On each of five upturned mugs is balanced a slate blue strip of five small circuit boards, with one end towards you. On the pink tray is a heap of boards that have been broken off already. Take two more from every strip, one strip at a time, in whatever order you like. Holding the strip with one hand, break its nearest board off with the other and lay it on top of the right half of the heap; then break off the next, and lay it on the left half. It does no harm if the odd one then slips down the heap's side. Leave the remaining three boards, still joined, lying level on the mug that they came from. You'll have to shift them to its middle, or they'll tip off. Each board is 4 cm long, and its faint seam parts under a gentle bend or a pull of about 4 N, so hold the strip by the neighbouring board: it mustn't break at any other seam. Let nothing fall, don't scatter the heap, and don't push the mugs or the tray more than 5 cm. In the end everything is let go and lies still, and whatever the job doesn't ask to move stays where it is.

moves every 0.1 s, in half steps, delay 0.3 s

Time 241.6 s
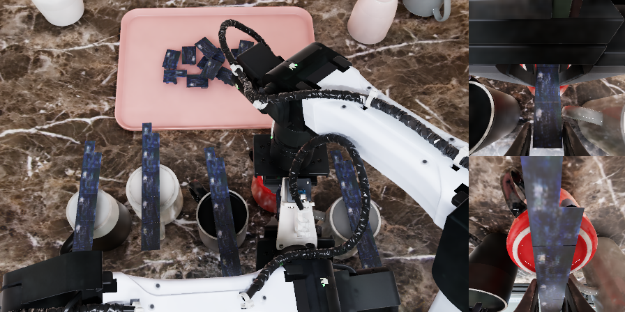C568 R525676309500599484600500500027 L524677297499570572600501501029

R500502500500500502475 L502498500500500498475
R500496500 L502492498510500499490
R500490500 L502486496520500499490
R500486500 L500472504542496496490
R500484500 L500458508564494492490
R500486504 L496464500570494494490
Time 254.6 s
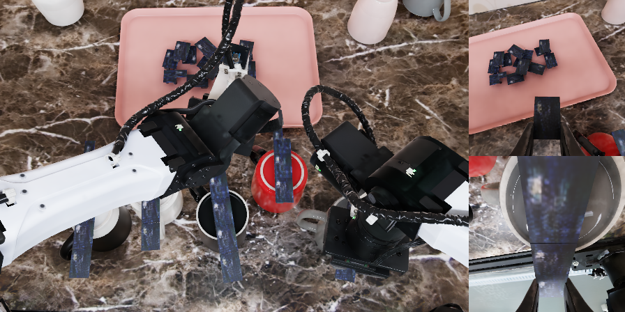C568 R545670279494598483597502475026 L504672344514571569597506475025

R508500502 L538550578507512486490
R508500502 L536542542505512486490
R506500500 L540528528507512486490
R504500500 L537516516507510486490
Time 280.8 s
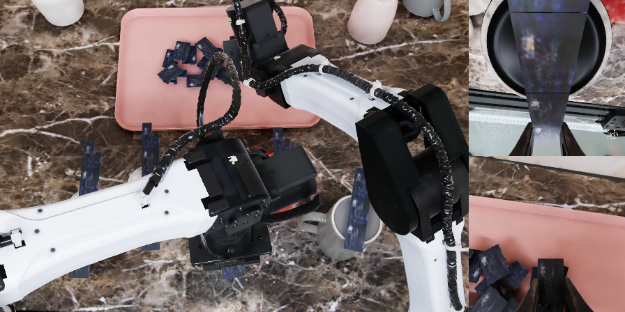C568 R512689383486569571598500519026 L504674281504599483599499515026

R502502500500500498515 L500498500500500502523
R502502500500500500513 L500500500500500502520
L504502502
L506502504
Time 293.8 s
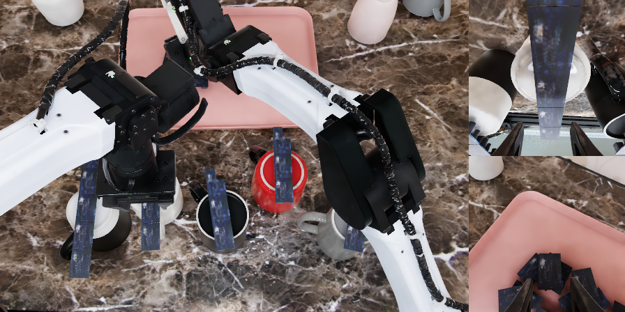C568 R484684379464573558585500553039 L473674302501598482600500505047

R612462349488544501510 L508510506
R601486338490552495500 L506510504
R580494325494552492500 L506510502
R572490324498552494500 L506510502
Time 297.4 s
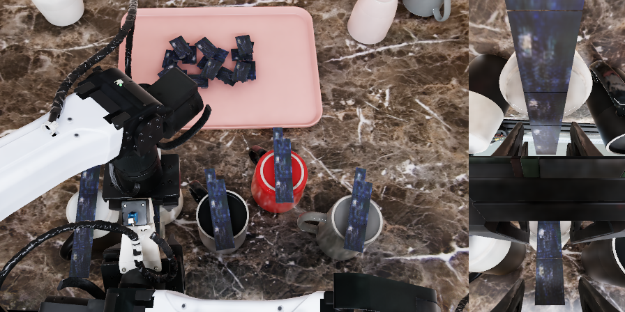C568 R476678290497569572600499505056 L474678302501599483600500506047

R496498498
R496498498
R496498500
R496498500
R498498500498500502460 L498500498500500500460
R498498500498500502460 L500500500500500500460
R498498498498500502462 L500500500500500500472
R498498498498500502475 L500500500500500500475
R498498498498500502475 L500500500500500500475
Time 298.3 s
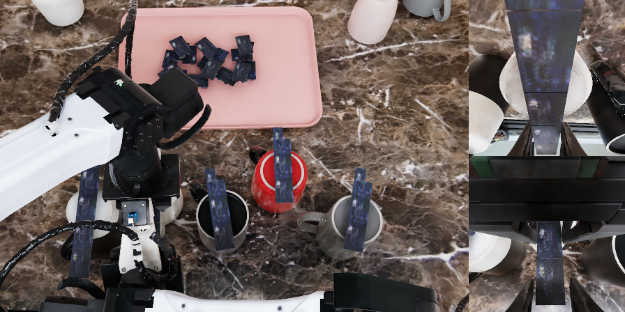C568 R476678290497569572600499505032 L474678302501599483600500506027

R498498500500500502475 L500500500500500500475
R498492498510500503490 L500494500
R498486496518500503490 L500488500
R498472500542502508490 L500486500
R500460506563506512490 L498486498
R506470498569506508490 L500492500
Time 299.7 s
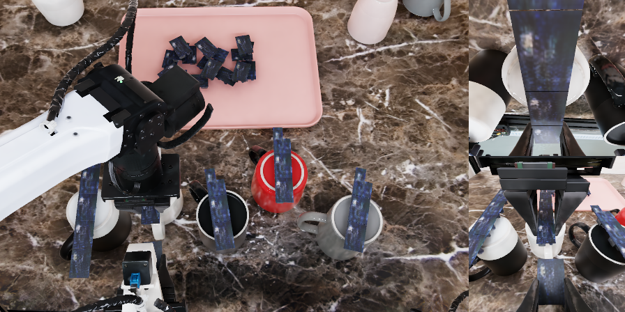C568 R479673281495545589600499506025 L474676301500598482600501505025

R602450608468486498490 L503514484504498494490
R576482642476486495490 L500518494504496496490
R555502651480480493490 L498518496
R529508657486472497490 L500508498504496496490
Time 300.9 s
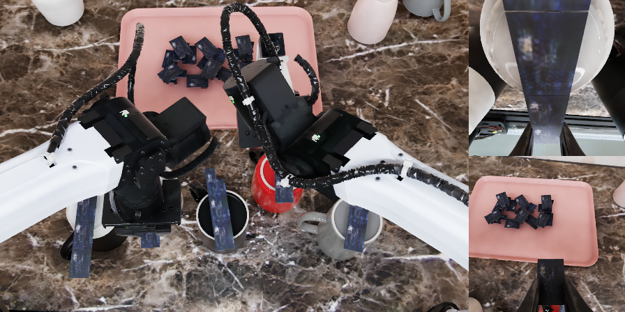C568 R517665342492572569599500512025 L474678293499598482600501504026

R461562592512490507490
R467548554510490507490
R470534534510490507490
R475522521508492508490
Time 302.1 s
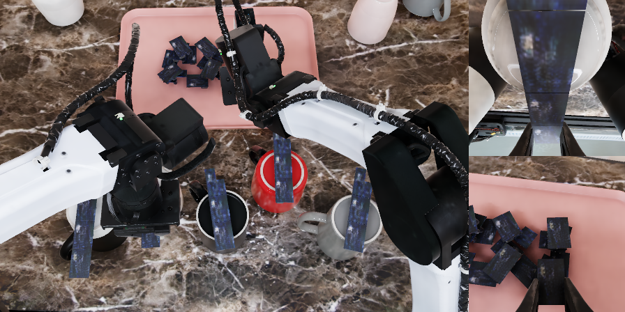C568 R511689370490571570599498516026 L474678293501599483600500505026

R494508496
R498506498
R498502500
R500500500
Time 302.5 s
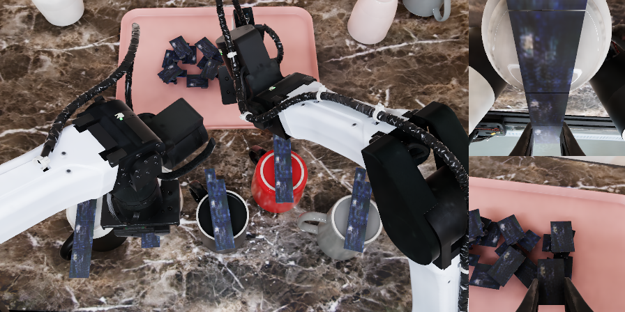C568 R510689370488569571598500517026 L474678293501599483600500505026

hold
hold
hold
R502502500500502500515 L500500500500500500523
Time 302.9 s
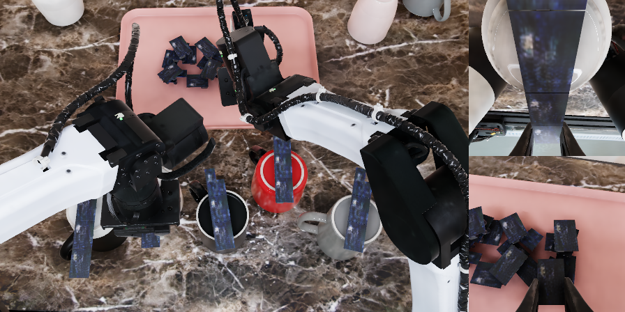C568 R509689370486569571598500519026 L474678293501599483600500505026

R502502500500500500515 L500500500500500500523
R502500498500500500513 L500500500500500500520
hold
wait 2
R498470500 L499494514
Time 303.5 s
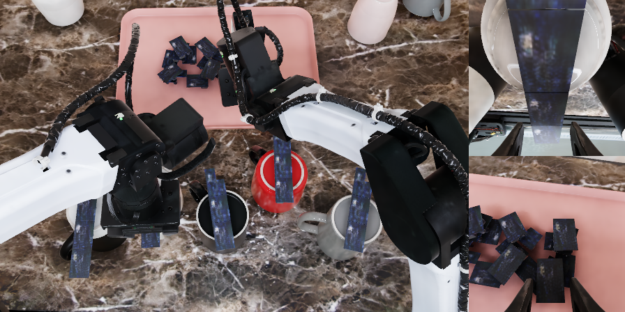C568 R510690370487569571598500519039 L474678293501599483600500505047

R500444502 L497490526
R511418475494504496500 L496490542
R519388453490506495500 L497494556500504500500
R525358412494512498500 L495508550498504502500
R530346384498518504500 L494516542496504504500
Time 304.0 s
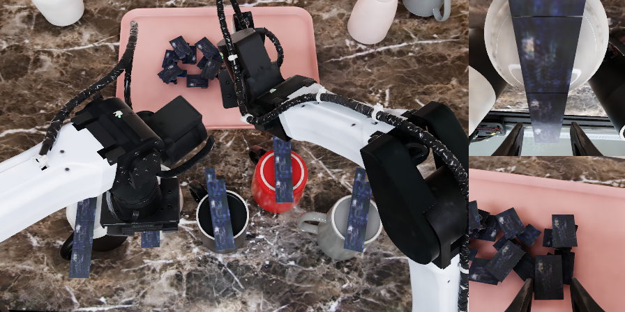C568 R511690369488571569598499519039 L474677294502599484600499506047

R530372348498520504517 L495514524496504504500
R538412328494522502517 L499510518
R538448320492522498509 L501506510
R532462322494524496500 L501506510
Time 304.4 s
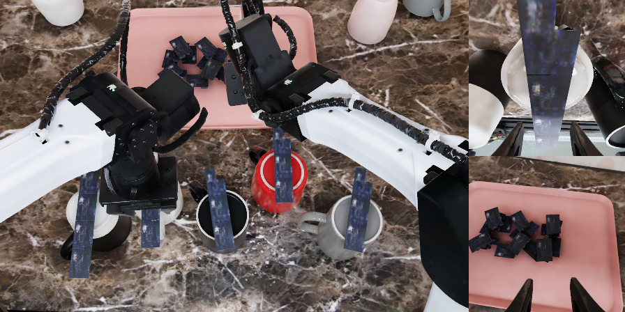C568 R513671358489572568599501515043 L474677301503599484600498507047

R512466325498520498500 L501506510
R500466330502520498500 L501506510
R489470336504518500500 L500504508
R481472343506520500500 L498502504
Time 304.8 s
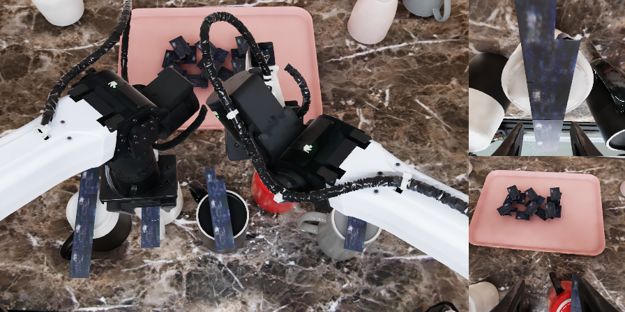C568 R513661329490574567599503512056 L474678302503599483600498506047

R458482360508520502500
R431488376510520503500
R407524407512518499500
R396548428514516497500
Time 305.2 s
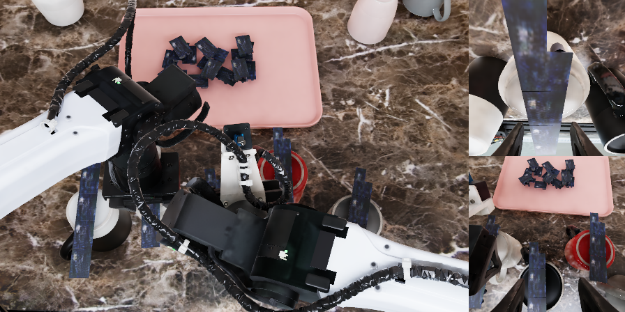C568 R504658300488575566599504513056 L474678303502598483600498505047

R404556465514514497500
R411552489516510497500
R443532519514508499500
R464516536514506501500
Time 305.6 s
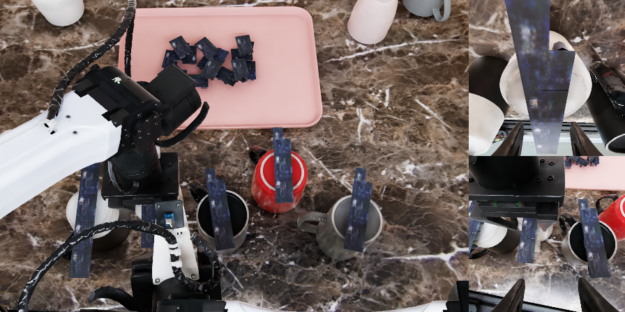C568 R484666282490574567599504511056 L474678302502598483600499505047

R489504547512506501500
R497498554512506501500
R507502550512504495500
R514510541511502489500
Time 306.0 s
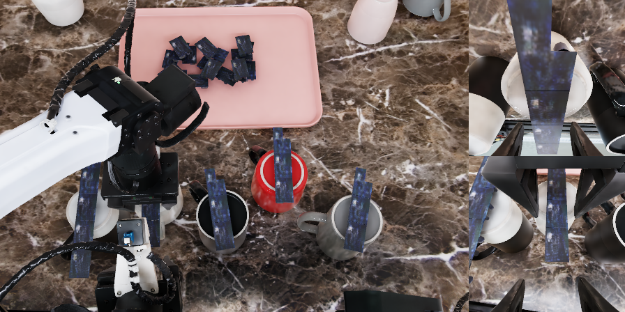C568 R474676282492573568600503508056 L474678303502598483600499505047

R518510527509502487500
R517506517509500487500
R515500509509500489500
R514496507509500489500
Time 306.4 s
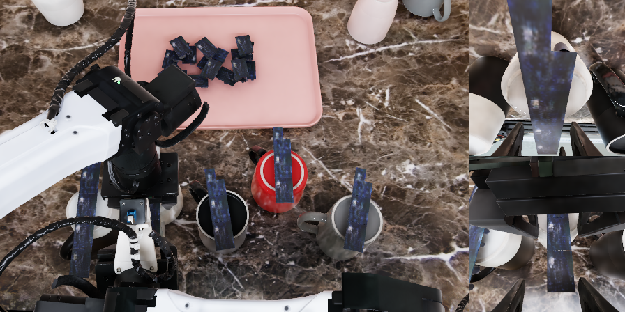C568 R473677289492572569600506505056 L474678303502598483600499505047

R516496507509500489500
R516496507509500489500
R514496505507500490500
R512498503506500492500
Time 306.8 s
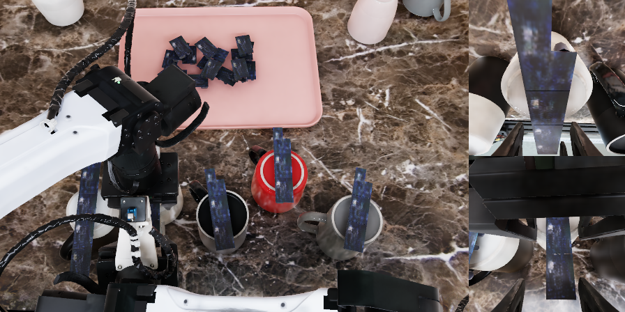C568 R473678290493571570600505505056 L474678303502598483600499505047

R510500501504500494500
R504498502
hold
hold
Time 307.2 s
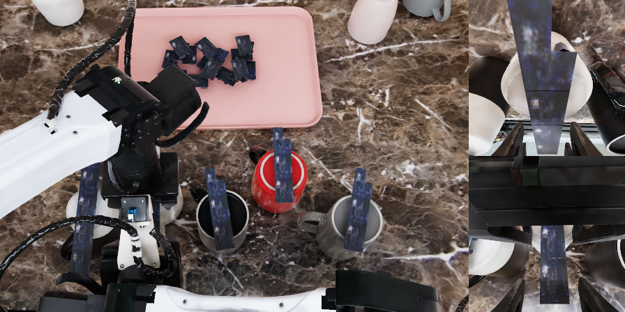C568 R475677291496569572600501505056 L474678303502598483600499505047

hold
hold
R498500498498500502460 L500500500500500500460
R498500498498500502460 L500500500500500500460
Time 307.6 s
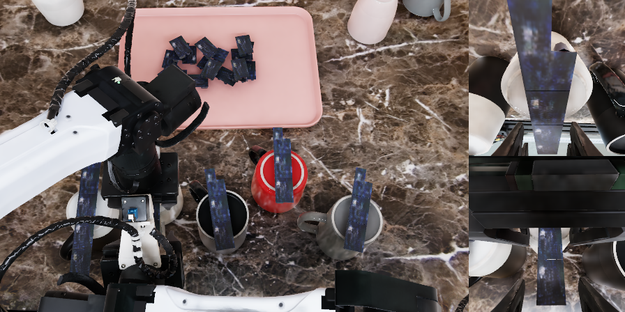C568 R475677291496569573600500505056 L474678303502598483600499505047

R498500498498500502463 L500500500500500500473
R498500498498500502475 L500500500500500502475
R500500498498500502475 L500500500500500502475
R500500498498500502475 L500500500500500500475
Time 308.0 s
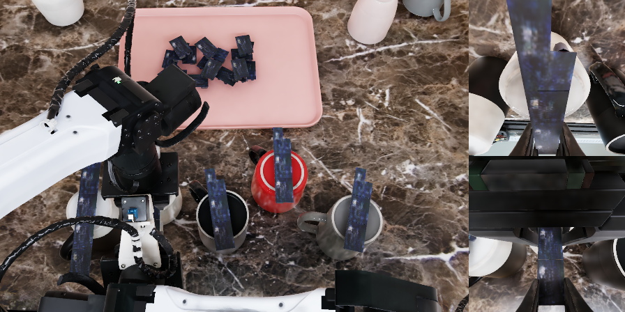C568 R475677291496569573600500505026 L474678303502598483600499505026

R500494496508500502490 L500494500
R500488494518500503490 L500488500
R500474500540504508490 L500486500
R500460504559506511490 L500484500
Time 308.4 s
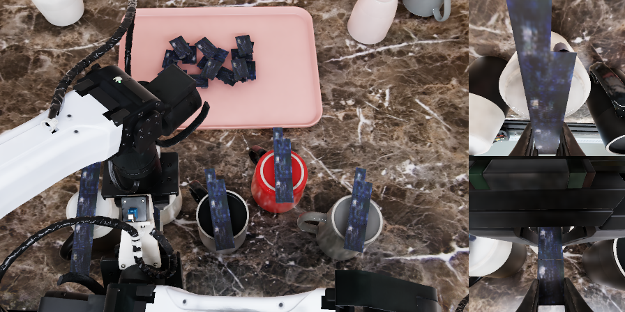C568 R475677291496569573600500505026 L474678303501598483600499505026

R504468494563506508490 L500488498
R507476488562506506490 L500494498
R517470473538504498490 L498498496
R526460460513502489490 L498496498
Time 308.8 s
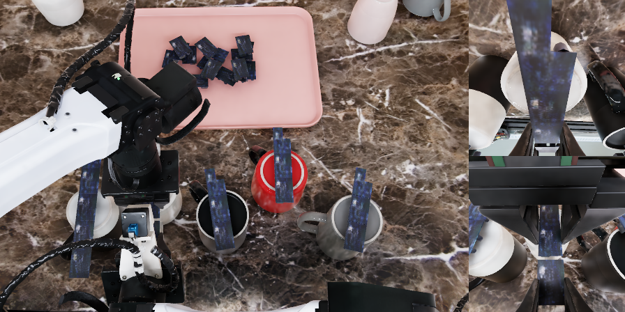C568 R476676290496556583600500505026 L474677303502598483600499505026

R536432460493494490490 L498504496
R540410462482488495490 L498510498
R568400494468480502490 L500512498
R589392523460472504490 L498514498
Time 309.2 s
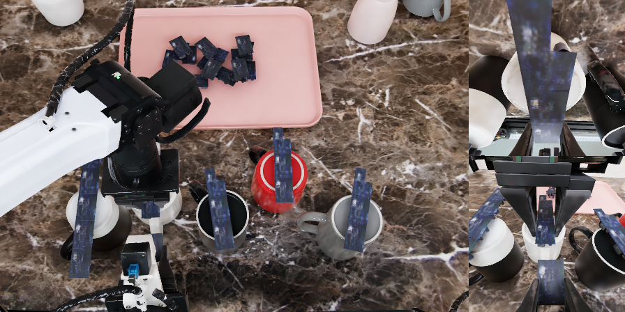C568 R478674285497543590600496506026 L474676303501598483600499505026

R602424572462476504490 L500514498500500500523
R593456613466482506490 L500512500500500500523
R566500643476482501490 L502484502502500500520
R539524652482476501490 L502458502
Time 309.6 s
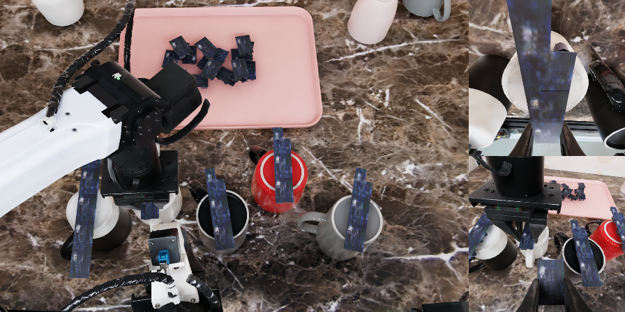C568 R490659285490554584599498514025 L474677303501598482600500505027

R489524659486466505490 L483420487496504502500
R451512665492458508490 L464392470492510506500
R405504664497452512490 L425426452494512504500
R377504661499450510490 L395464444502516498500
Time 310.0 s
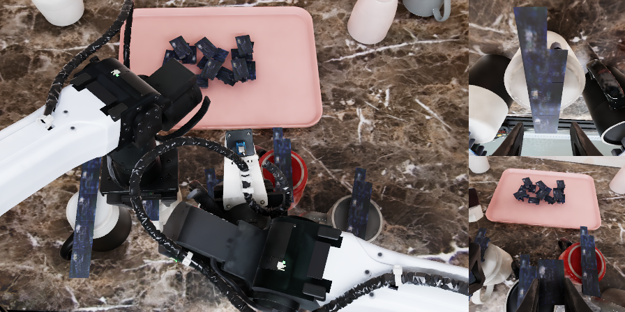C568 R509660310494566575599497511025 L474674303501599483600500505047

R363504658501454514490 L384496436502512498500
R364506654505458514490 L399508442502508500500
R370518648507464514490 L436510462502508500500
R378526645511470513490 L456512474500506500500
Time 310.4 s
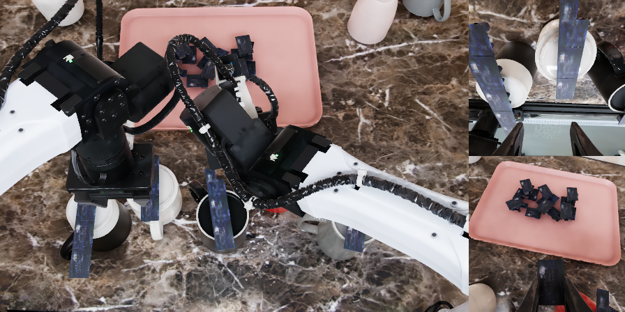C568 R503668337487572568597495523025 L464664298501598482600500503047

R397532620511478515490 L477508485
R415536595513482515490 L487504491
R441528557511486515490 L494502492
R456518539511490515490 L496502494
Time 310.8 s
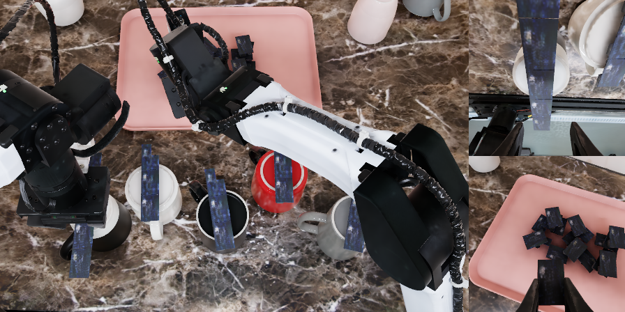C568 R487678360478573565593496536026 L453665292500598482600500502047

R467508526509492514490 L496502494
R473508520507494512490 L496502494
R477502517505496512490 L498500496
R481496515505496512490
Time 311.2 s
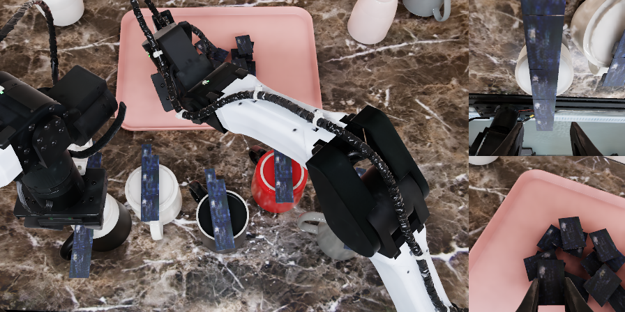C568 R481689367475573564591496540026 L452665292500598482600500501047

R483496513503496510490
R483496511503496510490
R483496511502496508490
R483496511503496510490
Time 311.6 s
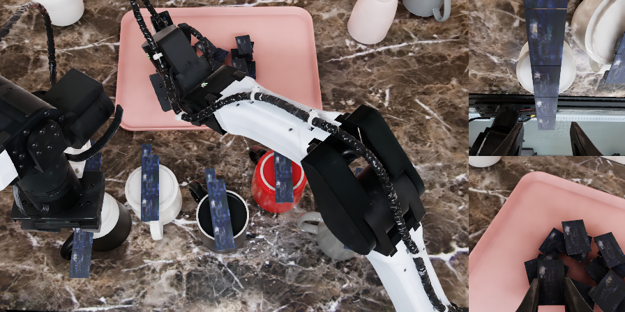C568 R480690368474572565591497541026 L452665291500598483600500500047

R486496509502496508490
R488494507502496506490
R492496504
R494494502
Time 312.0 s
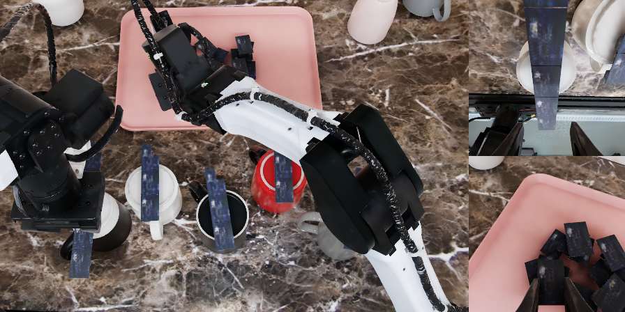C568 R479690369472571565591499541026 L452665291500598482600500500047

R496494502
R498494500
R500494500
R500496500
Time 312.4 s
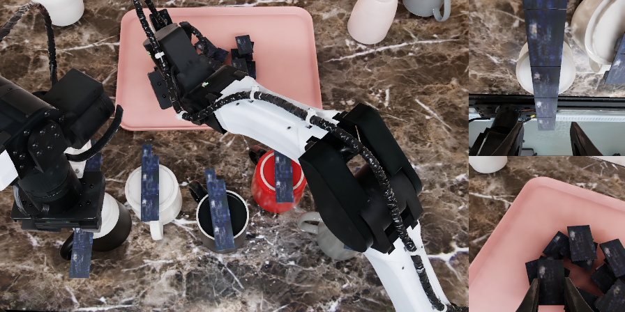C568 R478690370470570565591500542026 L452665291500599483600500500047

R500496500
R500496500
R500496500
R500496500
R500496500
R500496500
hold
R500496500500502500515
R500496500500502500515
R500496500500502500513
R502496502
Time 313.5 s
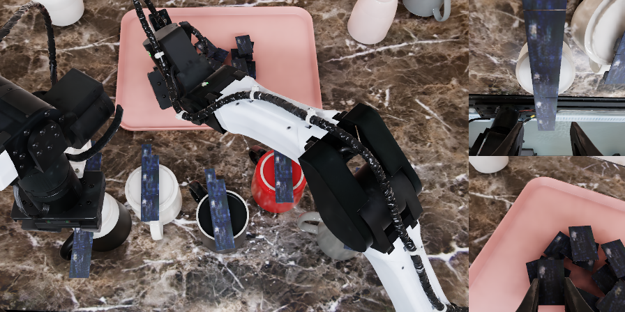C568 R478690370469570565590500543026 L452665291500599483600500500047

R502496502
hold
R502472500 L500512500
R504450500 L500522500
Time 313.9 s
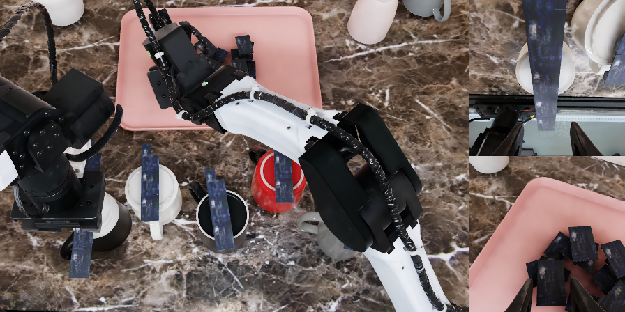C568 R478690370469570565590500543039 L452665291500599483600500500047

R515426481496504496500 L502532506502500498500
R528412462492506494500 L507536514506500496500
R540394428490510497500 L505532512504500498500
R541374404494514500500 L500528506
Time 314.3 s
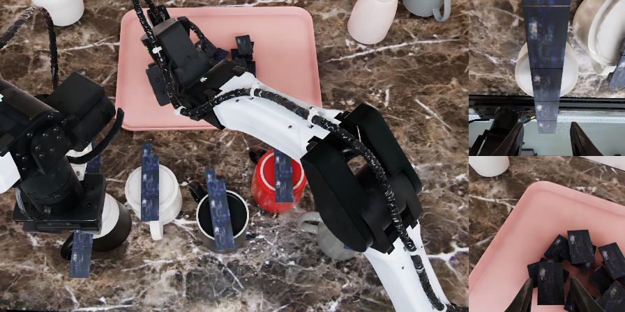C568 R478687370470570564590500543039 L451667291500598482600500500047

R543384371494516502517 L500518504
R546414353492518500517 L500510504
R553452347488520497509 L502502506502500500460
R560476348488524495500 L500500504500500500460
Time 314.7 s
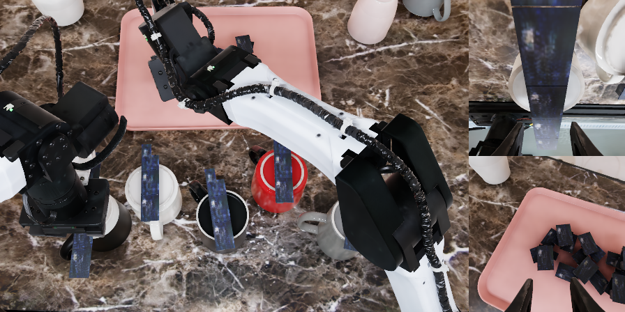C568 R482671362473572564592500538043 L451672291500598483600500500047

R557488347490526495500 L500500504500500500472
R551486345494526494500 L500500504500500500475
R537484344498524496500 L500492504500500500475
R529484346502524496500 L500484504500500500475
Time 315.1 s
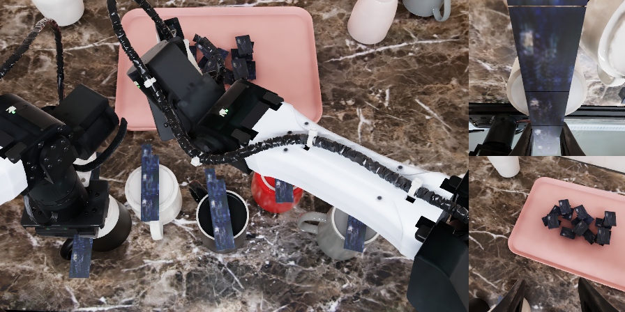C568 R486660338477574563594502533056 L451673291500599483600500500026

R522490351502522496500 L502480502500490500490
R518494355504520496500 L504478498498480500490
R504498362506516496500 L508482498498468500490
R488496366508512498500 L512486499498458500490
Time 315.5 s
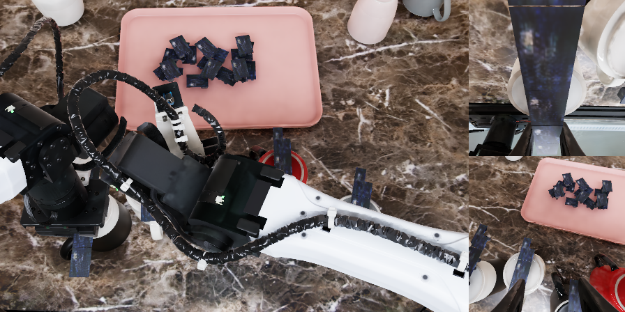C568 R486656311480575563596502528056 L452673292501599483600499500026

R457506382510510501500 L514490501498460498490
R436530393512510499500 L516494503500464496490
R424556422512508495500 L514500503500476496490
R419566446514506495500 L512506503500484496490
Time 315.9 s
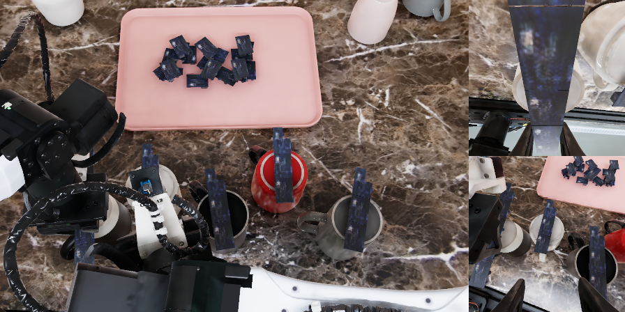C568 R480655286479574564596504528056 L452671292501599484599501513026

R433560484512506495500 L508510498500490498490
R446550507512506495500 L506512494498494498490
R470532528510506497500 L504510492
R482522539510504497500 L504504496
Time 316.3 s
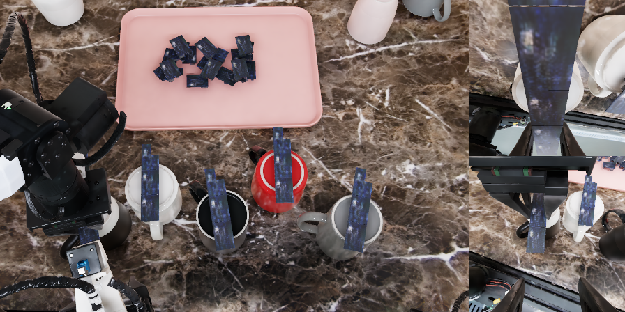C568 R464663270477572565596504529056 L453672293503599485597500523026

R495518548508504496500 L506500496
R497520550508502494500 L506500496
R503526546508502492500 L506500494
R508528538507502490500 L504500494
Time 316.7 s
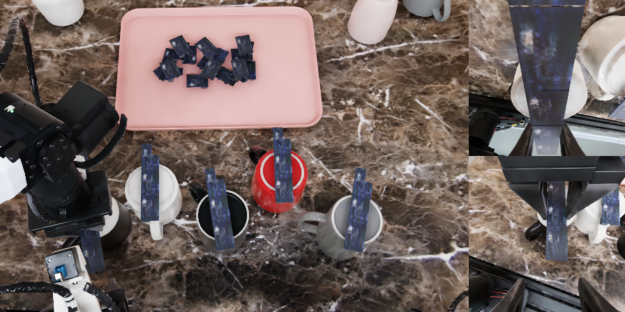C568 R457669272478571567596505527056 L453673293503599485597500524026

R511528525507502488500 L504500496
R515528515507500486500 L502500496
R517528509505500486500
R517524509505500488500
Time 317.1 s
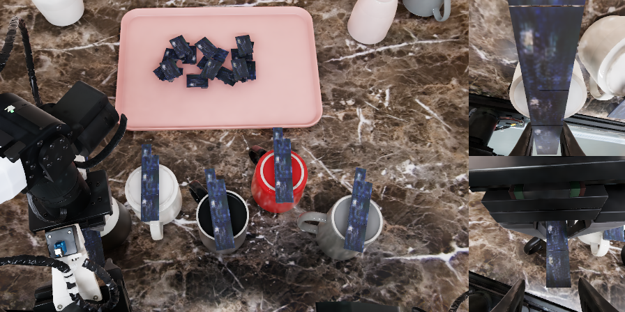C568 R456669278478570568597506525056 L453673293504599485597500525026

R517522509505500488500
R519522509505500488500
R517520509505500490500
R512514507504500492500
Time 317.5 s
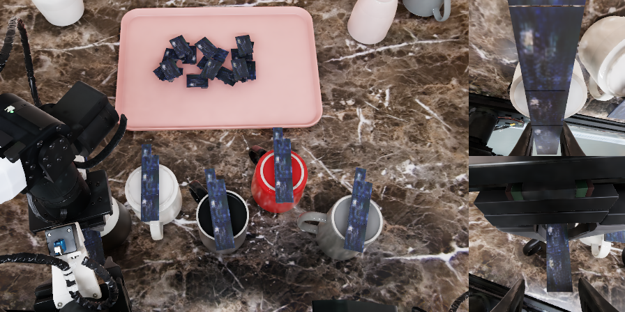C568 R456670279478570568597505525056 L453673293504599485597500526026

R506506504
hold
hold
hold
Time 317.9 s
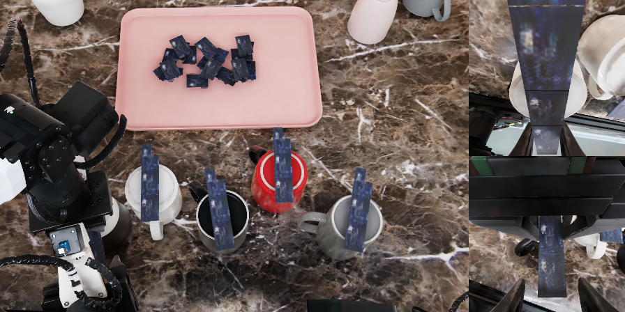C568 R458672280481570569597501526056 L453673292505599484597500526026

R500498500500500500460
R500498498500500500460
R500498500500500500463
R500498498500500500475
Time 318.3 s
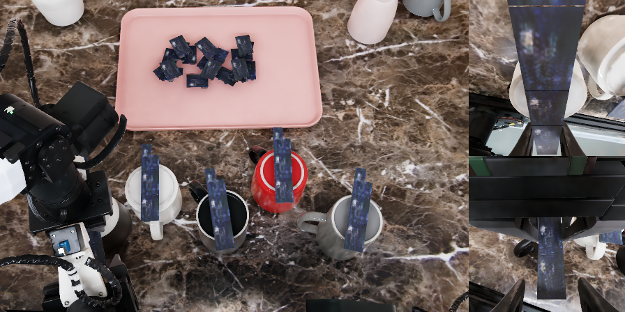C568 R458672280481569570597500526046 L453673292505599484597500526026

R498498498500500502475
R498498498500500502475
R498492498510500503490 L500494500
R500488496518500505490 L500488500
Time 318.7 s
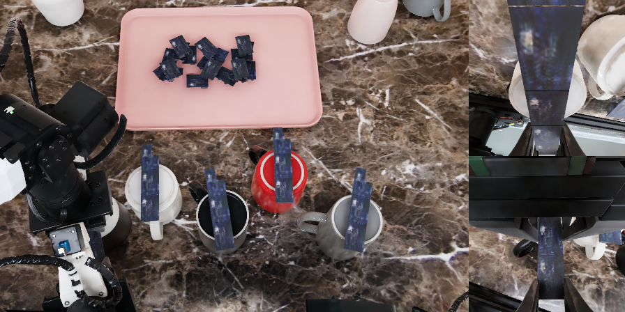C568 R458672280482569570597500526025 L454673292505599484597499526026

R498472502541504516490 L500486500
R492456508558508527490 L500482500
R500462498557506525490 L500482500
R508466492553506521490 L500482500
R526466470531504510490 L500480494
R540464456512504499490 L500474492
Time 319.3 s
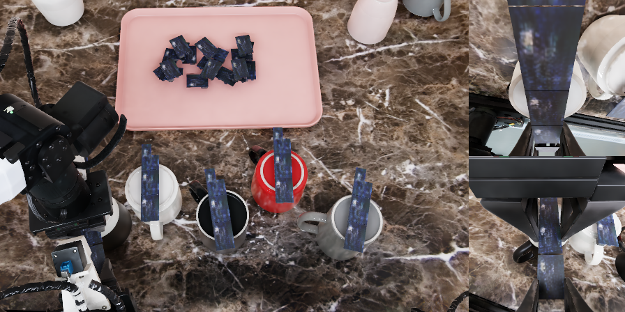C568 R458673279480555581597499525026 L454673292505599485597499526026

R560452459496502500490 L505474482500496502490
R578440468486500501490 L510474471502492502490
R601430506474494499490 L516484463504496500490
R614426538464490498490 L516494463506500500490
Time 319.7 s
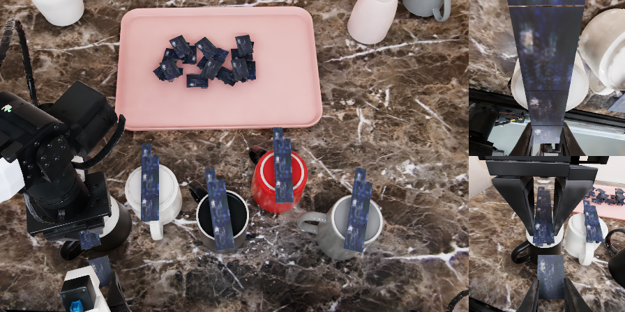C568 R461672275479541589597496525025 L454672291505598482597500526026

R605442582462492498490 L509510473
R583460620466494500490 L503520488
R560488643472496498490 L500522500502498502490
R544504648476494497490 L500522504502500502490
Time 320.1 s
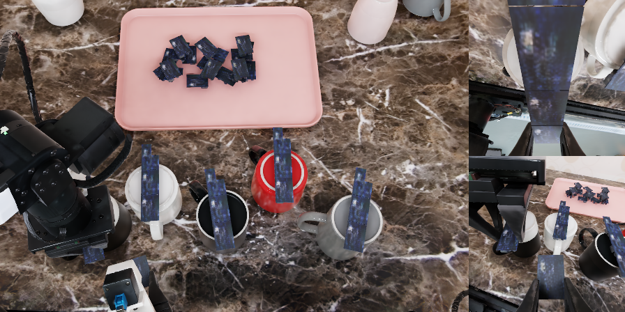C568 R478663276479550584596496527025 L456669285506598484597498525026

R528506649478490501490 L502512508
R523502651480486505490 L505506510
R517496651484482509490 L505502512
R513494654489480511490 L505502510
